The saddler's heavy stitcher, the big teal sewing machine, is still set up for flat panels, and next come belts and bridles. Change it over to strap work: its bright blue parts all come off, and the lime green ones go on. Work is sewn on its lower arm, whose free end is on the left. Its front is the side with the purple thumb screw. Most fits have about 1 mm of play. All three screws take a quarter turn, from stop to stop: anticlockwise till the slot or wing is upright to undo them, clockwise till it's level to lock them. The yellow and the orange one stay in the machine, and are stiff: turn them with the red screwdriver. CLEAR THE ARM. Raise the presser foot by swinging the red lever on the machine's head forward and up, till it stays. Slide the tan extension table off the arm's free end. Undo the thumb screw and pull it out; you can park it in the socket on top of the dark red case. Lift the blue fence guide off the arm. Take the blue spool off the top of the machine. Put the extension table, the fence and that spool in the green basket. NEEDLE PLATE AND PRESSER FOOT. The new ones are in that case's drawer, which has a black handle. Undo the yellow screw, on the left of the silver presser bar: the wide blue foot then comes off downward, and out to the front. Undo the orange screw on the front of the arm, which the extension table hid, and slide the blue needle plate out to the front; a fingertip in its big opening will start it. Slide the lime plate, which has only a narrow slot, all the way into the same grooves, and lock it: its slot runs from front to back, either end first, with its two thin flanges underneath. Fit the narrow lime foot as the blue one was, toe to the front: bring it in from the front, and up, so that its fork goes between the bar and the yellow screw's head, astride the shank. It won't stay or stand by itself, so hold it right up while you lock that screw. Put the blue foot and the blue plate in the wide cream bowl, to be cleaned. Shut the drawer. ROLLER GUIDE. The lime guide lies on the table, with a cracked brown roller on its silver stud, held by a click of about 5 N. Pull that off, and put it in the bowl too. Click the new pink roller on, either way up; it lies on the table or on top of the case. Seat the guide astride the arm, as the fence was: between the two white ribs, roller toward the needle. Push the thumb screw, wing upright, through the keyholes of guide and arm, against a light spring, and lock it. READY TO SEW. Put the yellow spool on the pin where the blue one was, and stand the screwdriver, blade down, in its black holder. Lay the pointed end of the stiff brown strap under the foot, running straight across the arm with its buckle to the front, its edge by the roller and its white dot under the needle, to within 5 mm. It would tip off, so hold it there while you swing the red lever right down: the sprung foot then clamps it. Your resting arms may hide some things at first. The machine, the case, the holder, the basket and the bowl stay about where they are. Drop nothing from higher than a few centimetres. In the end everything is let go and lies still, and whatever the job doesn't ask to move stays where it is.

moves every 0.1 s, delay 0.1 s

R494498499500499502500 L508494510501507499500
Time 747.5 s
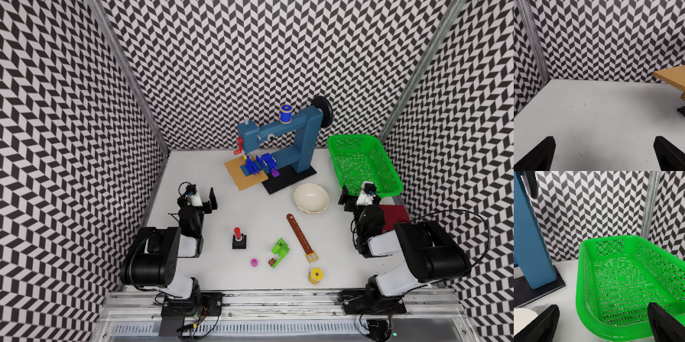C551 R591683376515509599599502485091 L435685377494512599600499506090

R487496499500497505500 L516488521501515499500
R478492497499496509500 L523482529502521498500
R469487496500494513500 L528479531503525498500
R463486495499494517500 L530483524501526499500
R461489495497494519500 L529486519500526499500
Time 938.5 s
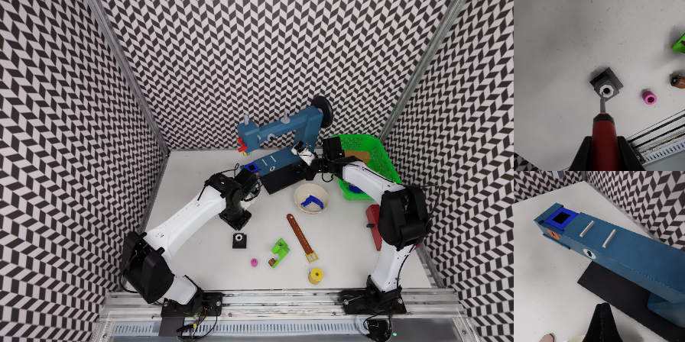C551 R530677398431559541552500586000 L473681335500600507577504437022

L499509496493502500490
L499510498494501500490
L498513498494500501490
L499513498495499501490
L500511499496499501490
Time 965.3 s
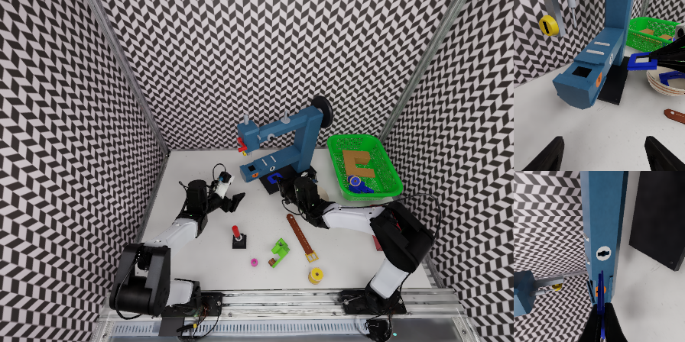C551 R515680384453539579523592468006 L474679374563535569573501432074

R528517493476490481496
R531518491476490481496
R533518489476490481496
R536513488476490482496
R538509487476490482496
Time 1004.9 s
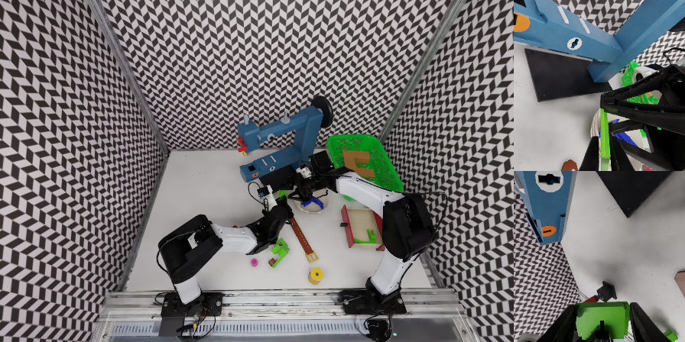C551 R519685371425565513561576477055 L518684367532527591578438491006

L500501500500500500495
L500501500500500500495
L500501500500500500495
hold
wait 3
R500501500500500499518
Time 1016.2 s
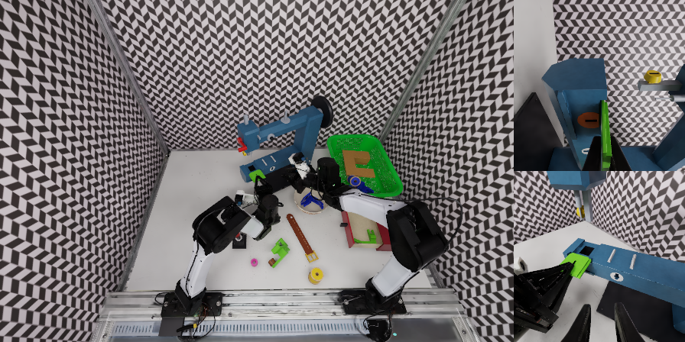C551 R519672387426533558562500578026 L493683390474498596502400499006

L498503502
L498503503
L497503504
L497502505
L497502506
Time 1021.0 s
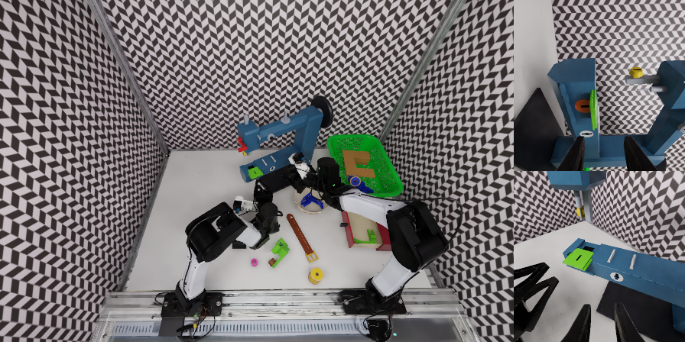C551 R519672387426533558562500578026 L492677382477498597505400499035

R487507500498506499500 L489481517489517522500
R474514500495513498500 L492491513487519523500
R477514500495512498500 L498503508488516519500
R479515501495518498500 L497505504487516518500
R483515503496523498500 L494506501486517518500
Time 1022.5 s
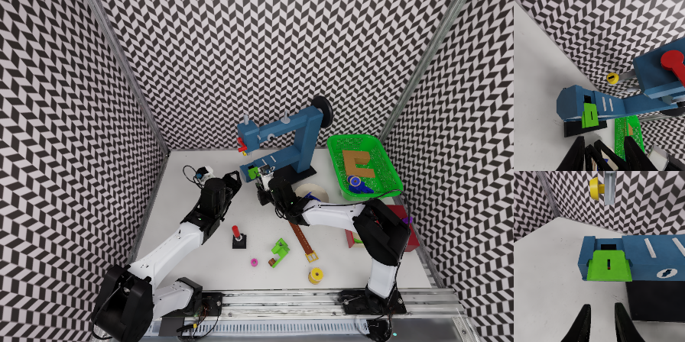C551 R495681382454541579587502549026 L472661375526530592556418511035

R504502514500505499500 L502510498496504502500
R506503511500505499500 L500507500497502501500
R505504510500504499500 L499503501
R505504511500504499500 L498502502
R504503513500504499500 L498501503
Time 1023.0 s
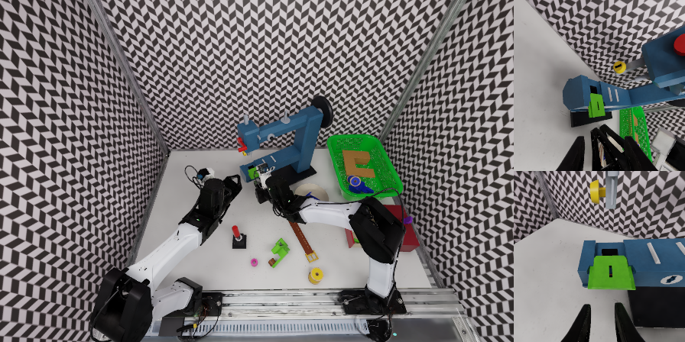C551 R492681384454541579587502549026 L473664374529534590558419512035

R505503513500504499500 L499500502
R506503510500504499500 L500499502
R507503507500503498500 L501499502
R508504505499503498500 L501499502
R508503505499503498500
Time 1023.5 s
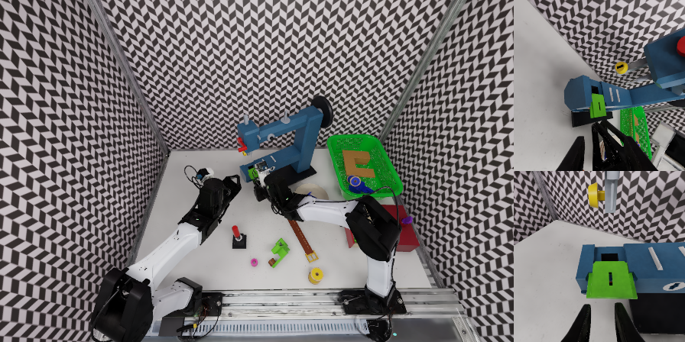C551 R492681386455541580587502548026 L473665374529534589558419513036

R508503505500503499500 L500497501
R507503505500503499500 L500496501
R507502505 L500496501
R505502503 L500496501
R503502502 L500496501
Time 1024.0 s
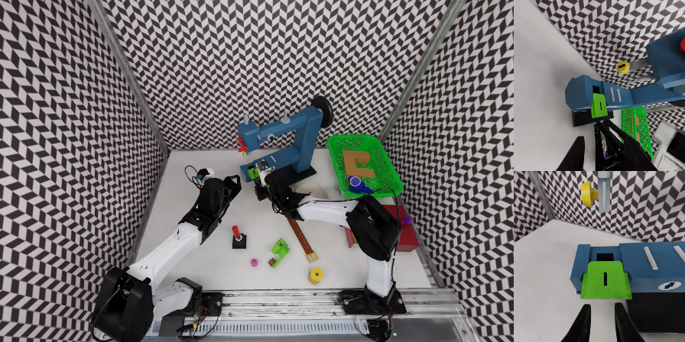C551 R493681387457541580588502547026 L473665374529535589558419513036

R501502500 L500497501
R500502500
hold
hold
hold
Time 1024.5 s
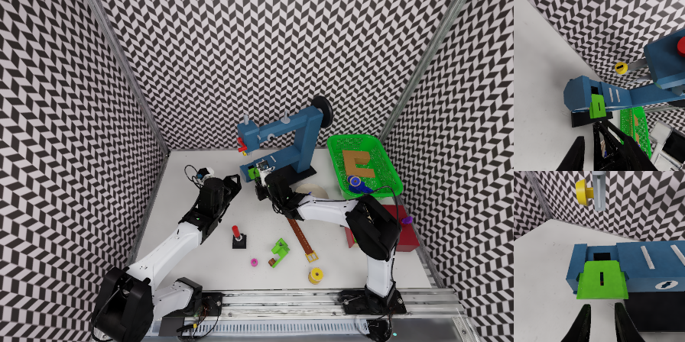C551 R494682387458541581589501546026 L473664374529534589558419512036

hold
R499499502
R497499504
R496498507
R496497508
R496496509
R496496508
R496497508
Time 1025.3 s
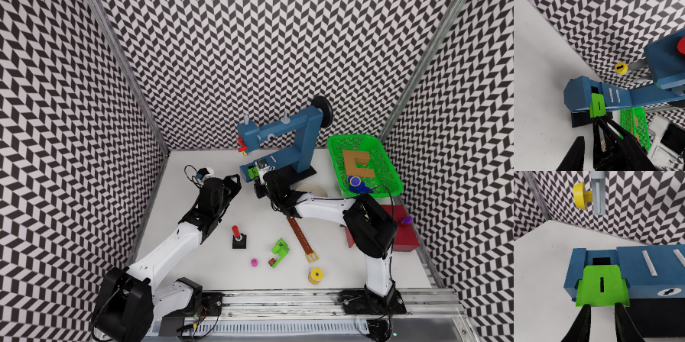C551 R492681390458541581589501545026 L473664374529534589558419512036

R496498507
R495498508
R495498508
R496498505
R497500502
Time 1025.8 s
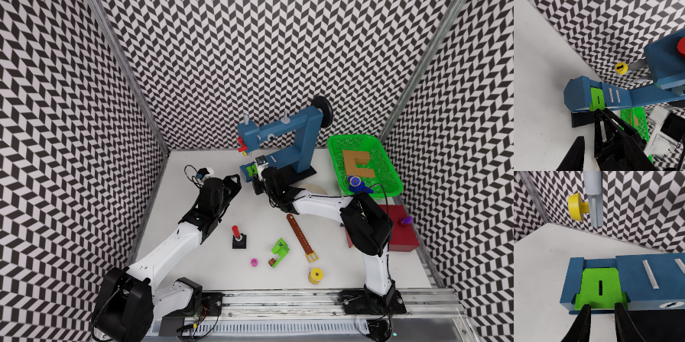C551 R491681393459541581590501545026 L473664374529534589558419512036

R497500500
R497500500
R497499500
R497499499
R498499500
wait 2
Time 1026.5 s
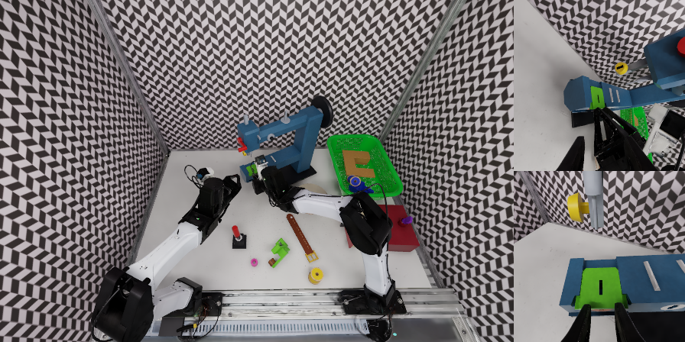C551 R491681393458541581589502545025 L473664374529534589558419512036

hold
R499500501
R498500503
R498500505
R498500505
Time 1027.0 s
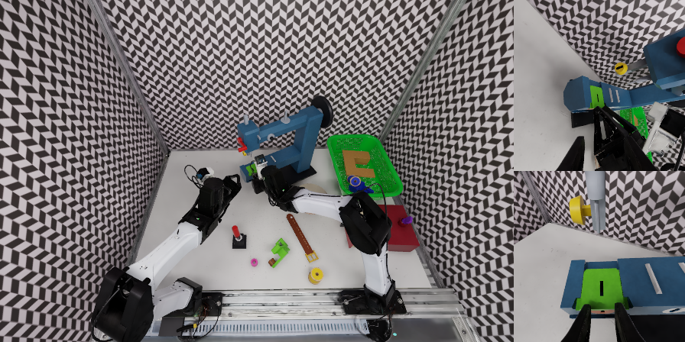C551 R490680394458541581589501546025 L473664374529534590557419512036

R498501505
R498501505
R498501505
R498502505
R500502503
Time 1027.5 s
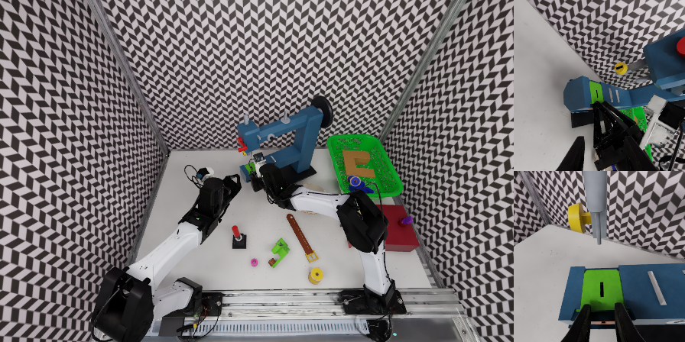C551 R489680397458541581589501546025 L473664374529534590557419512036

R500502501
R501502501
R501502501
R501502501
R500502501
R500502501
R500502501
hold
R500502501
hold
R502499496
R503497491
R506493484
R509491478
R511487476
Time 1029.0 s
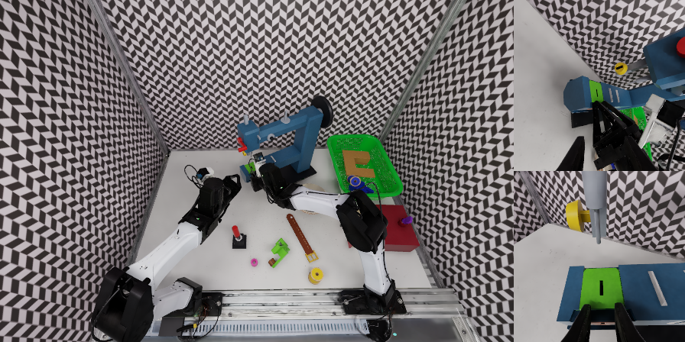C551 R490681396458541581589501546025 L473664374529534590557419512036

R511485477
R508481479
R507478480
R507478482502501502500
R507479483502501502500
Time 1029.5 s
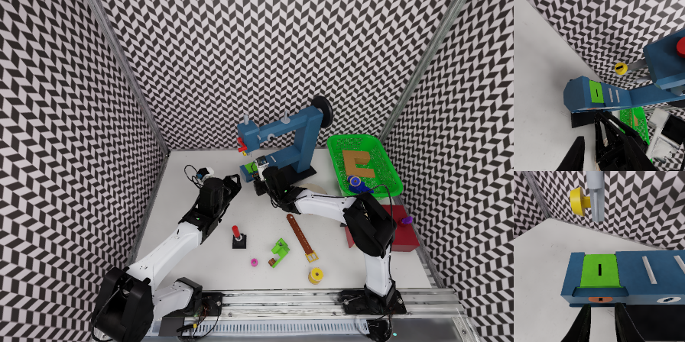C551 R492680391458543580589500547025 L473664374529534590557419512036

R507480483502501502500
R507481483
R506482485
R505483487502501502500
R505485489502501502500
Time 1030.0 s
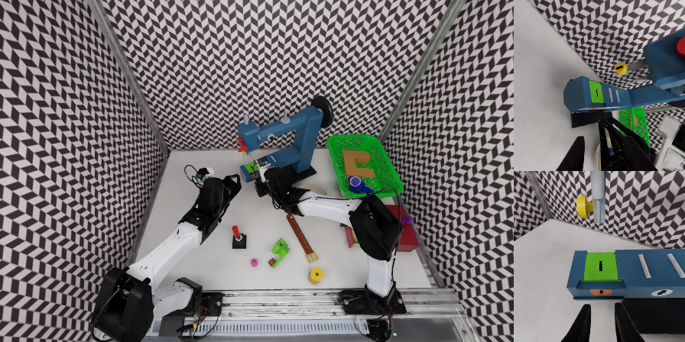C551 R493678389458543580588500547025 L473664374529534590557419512036

R504486490
R504484490502501502500
R503483491502501502500
R502484492502501502500
R502490496
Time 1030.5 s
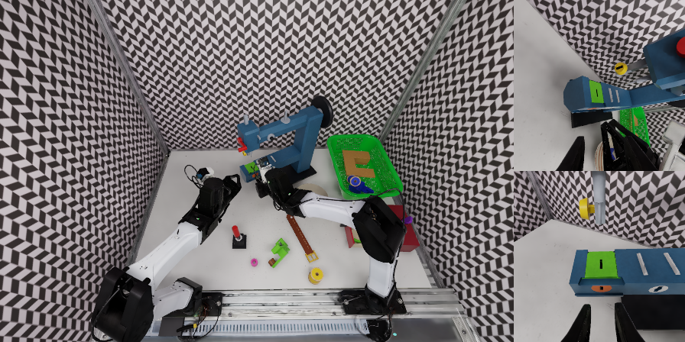C551 R494675386458541581588500547025 L473664374529534590557419512036

R502499498
R502505500
R501504500
R500503501
R500502501
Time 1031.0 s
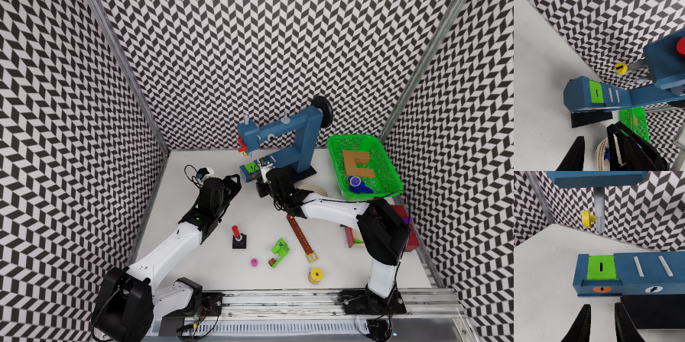C551 R495674386458541581589500546025 L473664374529534590557419512036

R500502501
R500502501
R500502501
hold
hold
hold
R499502500
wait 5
R513504496496507502500
R527506492492513504500
R540508487489519505500
R547502484489522507500
R550494484491525508500
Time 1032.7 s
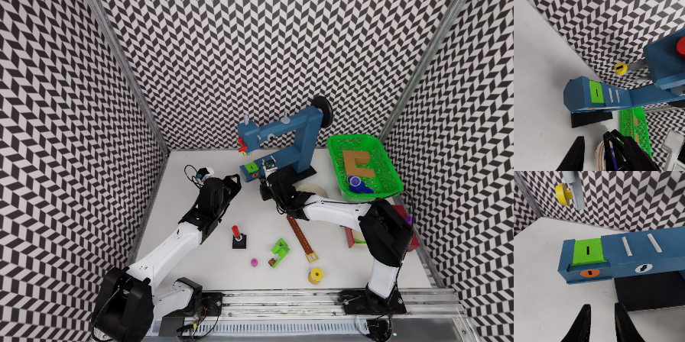C551 R501679383466548581593505536025 L473664374529534590557419512036

R551494484492526509500
R539497489494519506500
R540502488493519505500
R542504486492520505500
R536502488494517504500
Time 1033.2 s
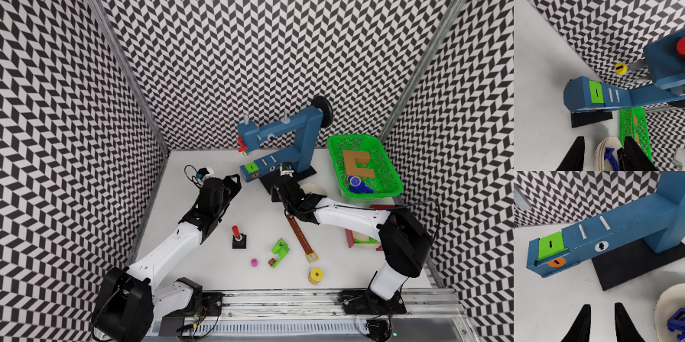C551 R516680377483555582598516509025 L473664374529534590557419512036

R540500487493519505500
R543501485493521505500
R537501487494517504500
R541503485493518503500
R544504484492520504500
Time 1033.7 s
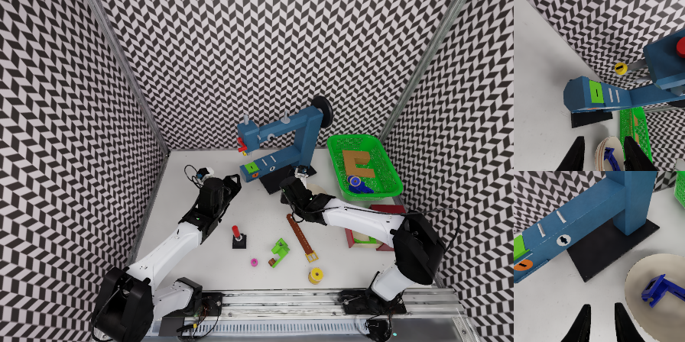C551 R527681373496562578597522488025 L473664374529534590557419512036

R537504486494517502500
R540504484494518503500
R543505481493520503500
R537503484494516502500
R540503483494518502500
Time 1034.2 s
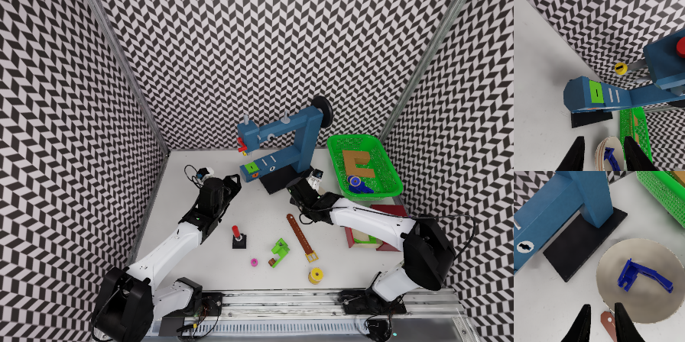C551 R540684369508569571590525465025 L473664374529534590557419512036

R543504480493520502500
R536504483494516501500
R540504480493518502508
R542505477492519502508
R548507473490523503505
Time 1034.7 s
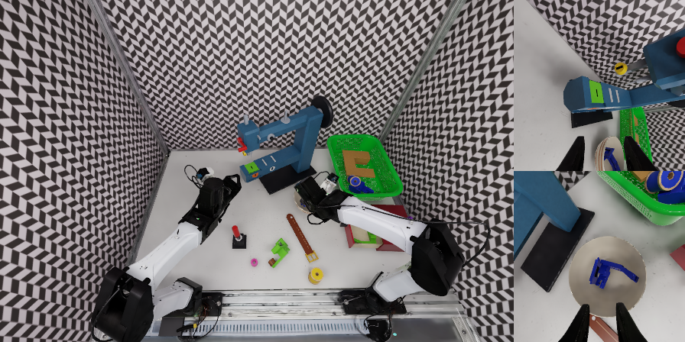C551 R552685364519575563580526445033 L473664374529534590557419512036

R549508471489524504500
R548509469488524505500
R547510467488523505500
R545510465487523505500
R543509464487523504500
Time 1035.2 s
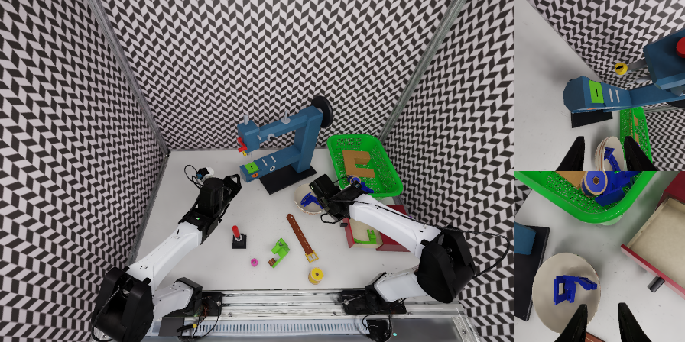C551 R569688357530583547557524421033 L473664374529534590557419512036

R542509465487523504500
R542509464487523504500
R541508463487523504500
R539507463487523504500
R537507462486522504500
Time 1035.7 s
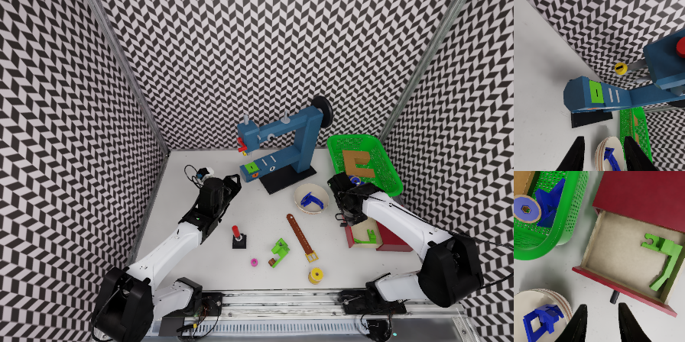C551 R585690349535590526527517405033 L473664374529534590557419512036

R536507462486521504500
R525505468489515503500
R520505470490512503500
R517505472491511503500
R518506472491511503500
